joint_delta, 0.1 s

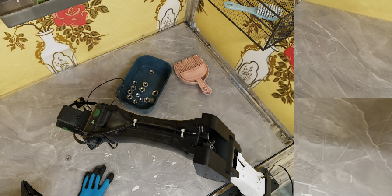R joints 46 131 115 -58 11 34, 385 37 94, 34 7 -94, 18 -98 -1, 14. L joints -2 75 3 61 -11 -10, 319 331 118, 96 17 -20, 20 -97 14, 90. Camera 124 -14 744, 41 -20 -89, -47 -88 -2

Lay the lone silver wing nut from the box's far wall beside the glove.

R542518541513505473495
